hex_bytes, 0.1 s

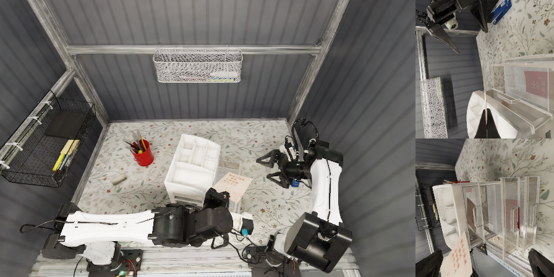R 211 640 373, -75 56 36, 53 83 -20, 96. L 54 592 252, 50 45 74, -18 89 -42, 1. Camera 886, -1 77 63, 100 1 0

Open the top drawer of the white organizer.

7F380C8387FB7C275F0148147FA74F7F27FB854FFF
